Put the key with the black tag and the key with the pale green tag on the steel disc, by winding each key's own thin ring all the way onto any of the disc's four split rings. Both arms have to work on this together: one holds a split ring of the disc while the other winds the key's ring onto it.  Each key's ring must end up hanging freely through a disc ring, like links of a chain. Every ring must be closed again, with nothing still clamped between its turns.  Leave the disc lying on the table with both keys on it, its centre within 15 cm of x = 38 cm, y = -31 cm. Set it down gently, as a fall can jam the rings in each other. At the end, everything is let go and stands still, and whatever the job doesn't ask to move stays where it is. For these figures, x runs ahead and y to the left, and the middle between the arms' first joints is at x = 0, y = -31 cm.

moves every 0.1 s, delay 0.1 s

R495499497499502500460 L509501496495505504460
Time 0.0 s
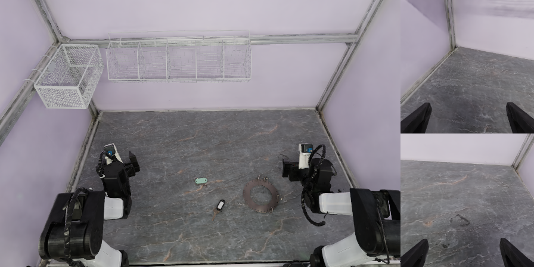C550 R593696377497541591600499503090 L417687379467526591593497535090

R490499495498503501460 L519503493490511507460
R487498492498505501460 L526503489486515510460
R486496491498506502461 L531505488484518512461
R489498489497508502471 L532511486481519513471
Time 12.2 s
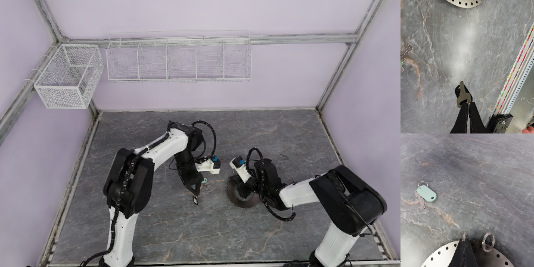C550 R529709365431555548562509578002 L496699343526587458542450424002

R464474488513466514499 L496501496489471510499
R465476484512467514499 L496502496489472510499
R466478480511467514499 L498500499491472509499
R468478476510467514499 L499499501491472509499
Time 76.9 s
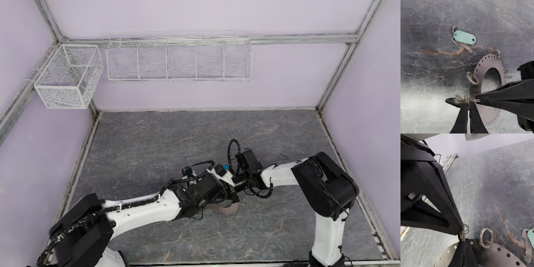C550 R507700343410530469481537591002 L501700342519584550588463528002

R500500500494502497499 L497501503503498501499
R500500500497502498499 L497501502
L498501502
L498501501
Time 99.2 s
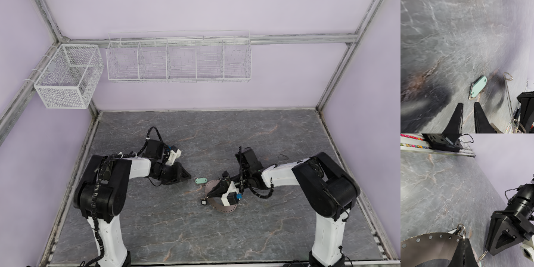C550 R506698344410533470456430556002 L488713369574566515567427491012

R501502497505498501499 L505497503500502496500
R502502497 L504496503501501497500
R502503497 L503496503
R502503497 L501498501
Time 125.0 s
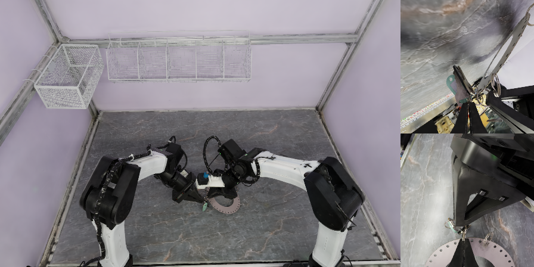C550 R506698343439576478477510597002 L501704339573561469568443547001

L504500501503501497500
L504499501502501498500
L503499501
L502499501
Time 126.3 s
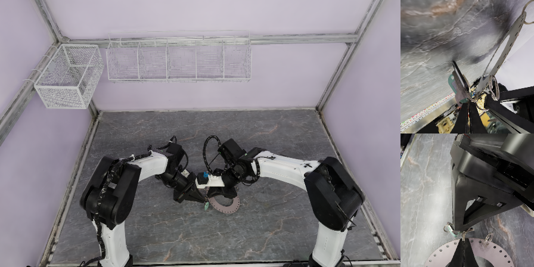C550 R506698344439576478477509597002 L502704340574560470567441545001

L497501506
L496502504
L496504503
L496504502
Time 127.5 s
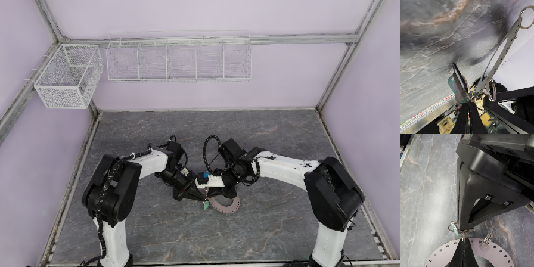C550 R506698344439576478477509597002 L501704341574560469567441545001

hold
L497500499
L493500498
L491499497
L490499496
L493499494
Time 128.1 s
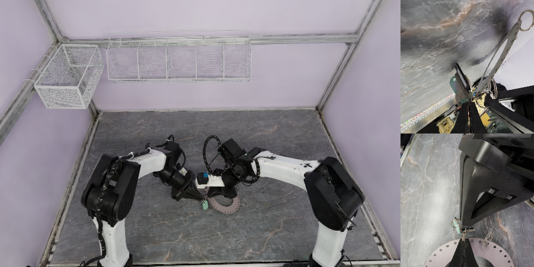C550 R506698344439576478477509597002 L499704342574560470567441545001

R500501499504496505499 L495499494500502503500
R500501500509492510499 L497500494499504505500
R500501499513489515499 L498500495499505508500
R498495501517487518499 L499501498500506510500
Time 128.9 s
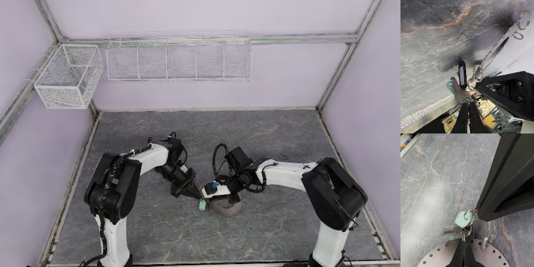C550 R507703342428566478461488591002 L499703342566566465575448541001

R494482504523484524499 L496505494498507513500
R494482503522484524499 L495505494498507513500
R494483503522484524499 L495505493498507513500
R494485503522484524499 L495505493498507513500
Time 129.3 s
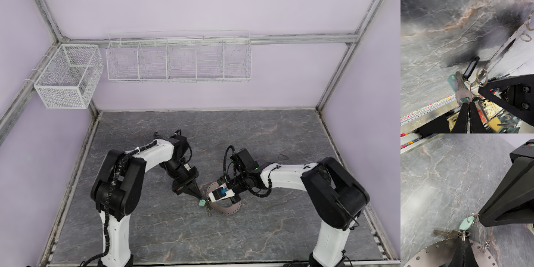C550 R507701343418552478454461580002 L499703343557572460582456537001

R496489501521484523499 L495505493498507513500
R497493499520484522499 L495505493498507513500
R498493498520484522499 L495504493498507514500
R498493498520484522499 L494504493498507514500
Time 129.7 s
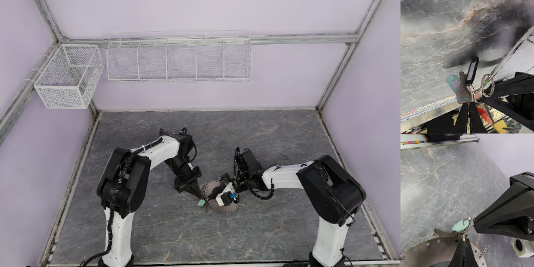C550 R506700343413541474453442567002 L499704343549576457587462533001

R498492498515488516499 L494504492498505511500
R499493498510492511499 L493504492498503509500
R499492498506496507499 L493504492499502506500
R500494499504497505499 L495503494499502505500
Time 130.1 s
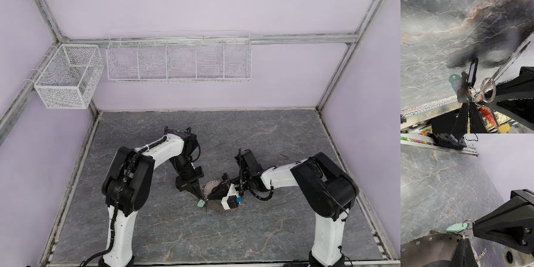C550 R506699343411534470455430556002 L499704342543578455590468530001

R500496499503498503499 L496503494499502505500
R501498499 L497503495499501504500
L498502496
L499502498
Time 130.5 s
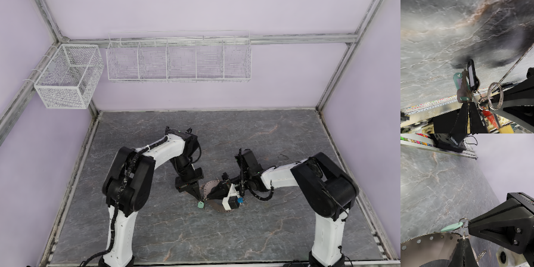C550 R506699343410532470456428553002 L498704341540580454591471529001

L499501499
hold
hold
hold
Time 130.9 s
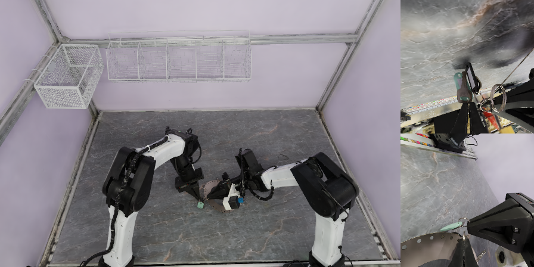C550 R506699343410532469456427553002 L498705341540580454591471529001

hold
hold
hold
hold
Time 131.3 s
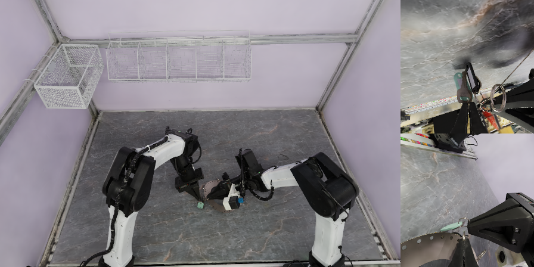C550 R506699343410532469456427553002 L497705341539580454591472529001

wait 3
L501499500
L503499499498501500500
L504498499
L505498499497501499500
L506495503
L507494505
L507493505499500497500
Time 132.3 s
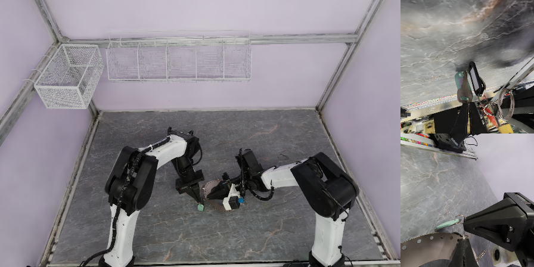C550 R506699343410532469456427553002 L498705340538579451592474530001

L508494504499501497500
L508494504498501497500
L508494503498501497500
L507494503499501497500
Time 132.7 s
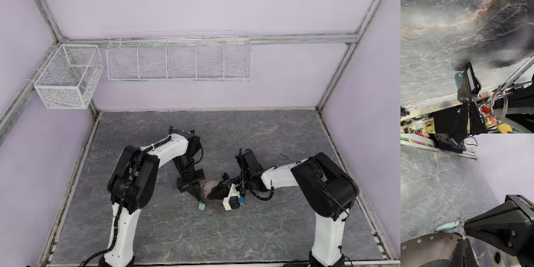C550 R506699343410532469456427553002 L499705340538577449592475530001

L505494502
L505494502501501497500
L505495503501501497500
L505495503501501497500
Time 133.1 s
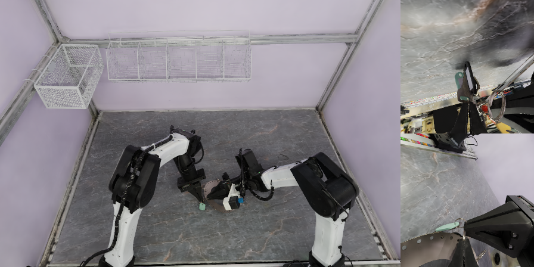C550 R506699343410532469456427553002 L499705340538577449592475530001

L504496503
L502498502
L501499500
hold
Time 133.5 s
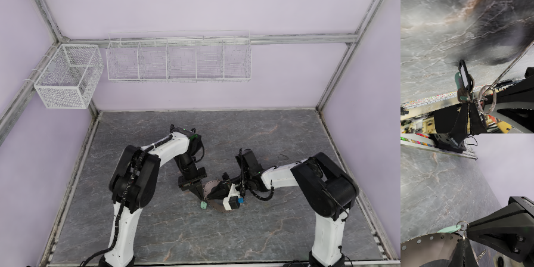C550 R506699343410532469456427553002 L500704341539576449592472529001

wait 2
L501500501
L502500501
L503499501
L503499501
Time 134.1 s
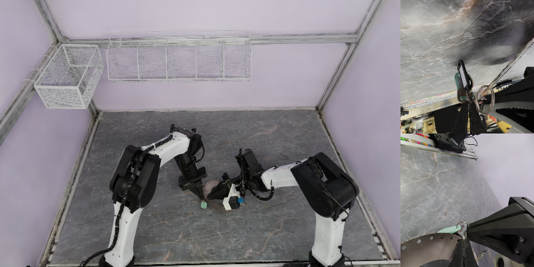C550 R506699343410532469456427553002 L501704341539576449592472529001

L503499501
L504499501
L503499502
L502498502
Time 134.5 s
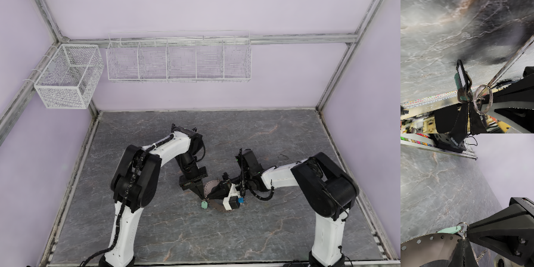C550 R506699343410532470456427553002 L501703341539576448592473529001

L502497502
L501496502
L501496503
L502497503
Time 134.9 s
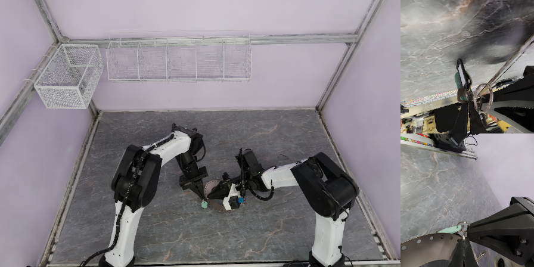C550 R506699343410532470456427553002 L501703341539576448592473529001

L501498502
L501499502
L501499502
L501499502
L501499502
L501499502
L501499502
L501499502
L501499502
hold
L501499502
L501499502
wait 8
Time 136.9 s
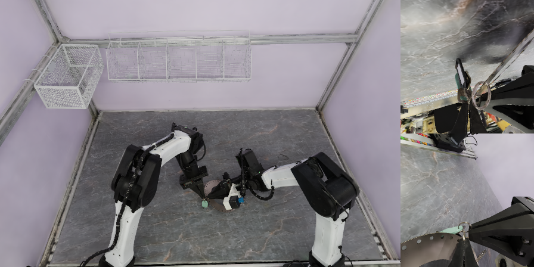C550 R506699343410532470456428553002 L501703342539576448592473529001

R500499500496502499499
R500499500493503498499 L501500501
R500499500490504497499 L500499502
R500499501489504497499 L500498502
R499499500488504497499 L499498503
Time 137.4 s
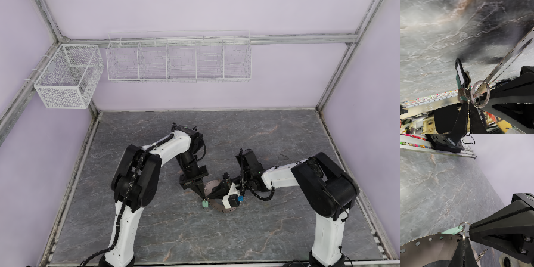C550 R506699343410532470456434561002 L501702342539577449592472529001

R499499500488504497499 L499498503
R499499499488504496499 L498498502
R499500498487504496499 L499498502
R499500497490502497499 L499499501
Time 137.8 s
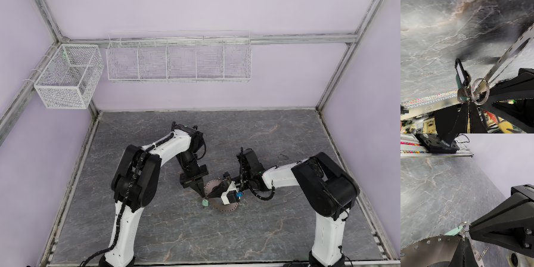C550 R506699344410531471458443571002 L501702343539577450592473528001

R499500497493501498499
R499501497496500498499
R499501497497500499499
R499501497
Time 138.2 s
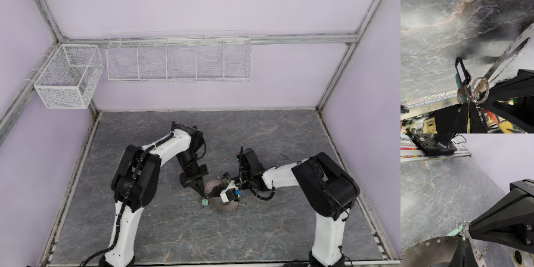C550 R506699344409531471458446573002 L501702343538577450592473528001

R499501497
R499501496
R500501497
R499501497
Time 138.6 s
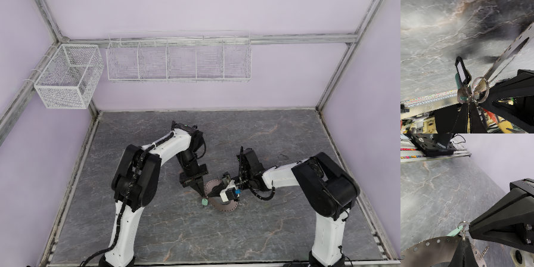C550 R506699344409531471458446573002 L501701343539577449592473529001

R499501497
R500501497
R500501497
R500501498
R500501498
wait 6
R500500499496501498499
R500500499491503497499 L500501502
R500500499487504496499 L500501503
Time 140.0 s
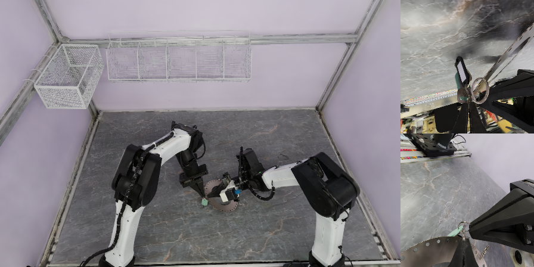C550 R506699344410531471458449575002 L501702343539576448592473529001

R500500499484505495499 L500500504
R500500499483505495499 L499499505
R500500500482506495499 L499498506
R500499500486504496499 L499498505
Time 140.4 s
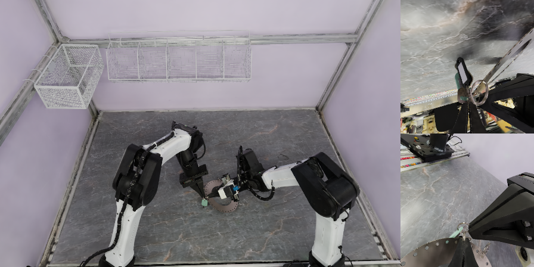C550 R506699344410531470460462583002 L501702343539576448592473529001

R500499500491503497499 L499498505
R500499500495502499499 L499498504
R500499500496501499499 L499498504
L500498503
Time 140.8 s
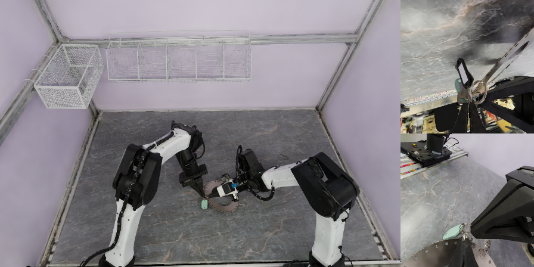C550 R506700344410531470461467586002 L501702343539576448592473529001

R500498501 L500498503
R500498501 L500498503
L500498503
L500499502
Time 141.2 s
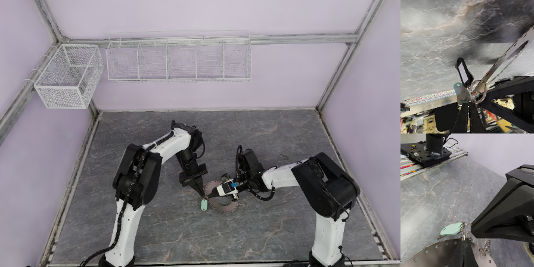C550 R506699344410531470461468586002 L501702343539576448592473529001

L500500502
hold
hold
hold
R500500500498501500499 L499500501507498501500
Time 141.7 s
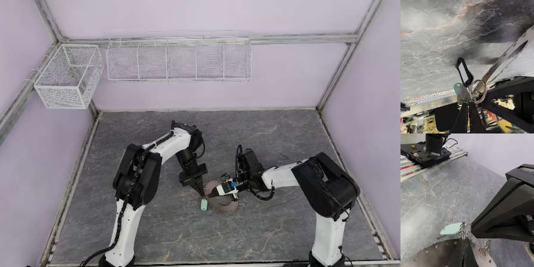C550 R506699344410531470461469587002 L501702343539576448592473529001

R500500500496502499499 L497501501514496502500
R500500500494502499499 L496500499519494504500
R500499500494502499499 L497497500523493506500
R500499500494502499499 L497498501523492509500
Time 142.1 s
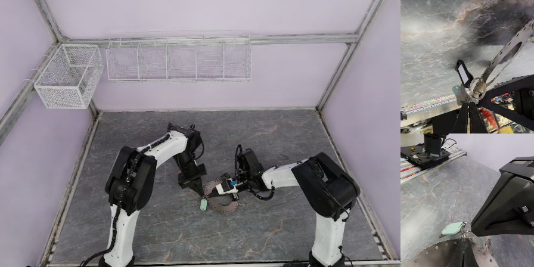C550 R506699344410530470462474589002 L500701344541582461590468529001

R500500501494503498499 L497500501522492510500
R500500501493503498499 L497500501522491510500
R500500501493503498499 L496500500522491510500
R500500502493503498499 L496500501523490510500
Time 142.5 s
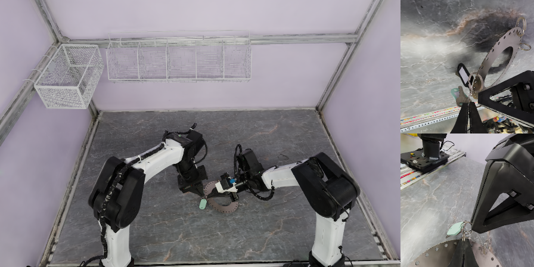C550 R506699343410530470463483591002 L500700344536592484591469528001

R500500502494503498499 L496500501523490510500
R500500503494503499499 L496501502523490510500
R500500503494503499499 L495501503524489509500
R500499503497503499499 L495501504518491507500
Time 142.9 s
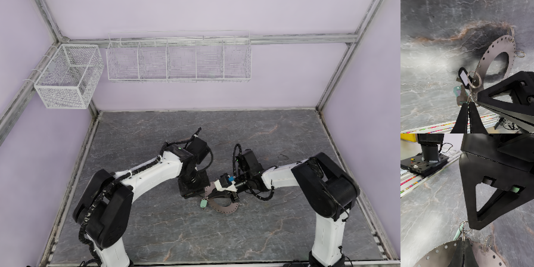C550 R506700343410530469465491593002 L500700343531595502591470528001

R500499504 L496501504512493505500
R500500504 L496501505508495504500
R500500504 L496501504507497503500
R500500504 L496501504507497503500
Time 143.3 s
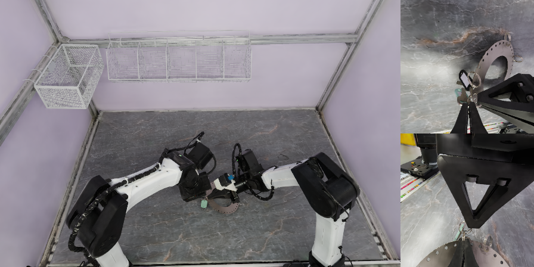C550 R506700343410530469466494594002 L500699343529595508591470530001

R500500504 L496501504506498503500
R500499503 L496501504505498503500
R500499503 L496501503503499502500
L496501502502499502500
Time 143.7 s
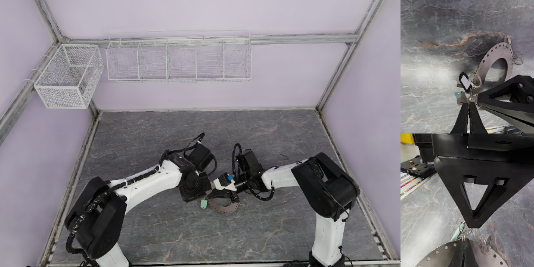C550 R506700344410530470467492594002 L500700344527595512591470530001

L497501501
L497501500
L497501500
L498501499
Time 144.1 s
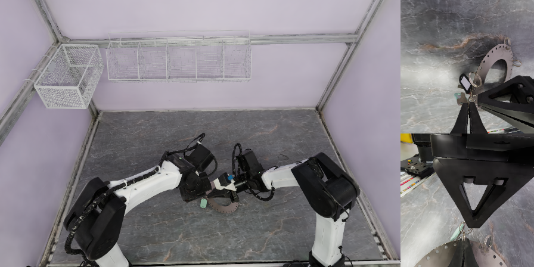C550 R506700344409531471467491594002 L499699344527595514591470529001

L498501499
L499501499
L499501499
hold
hold
hold
hold
L499501499
hold
L499501499
L499501499
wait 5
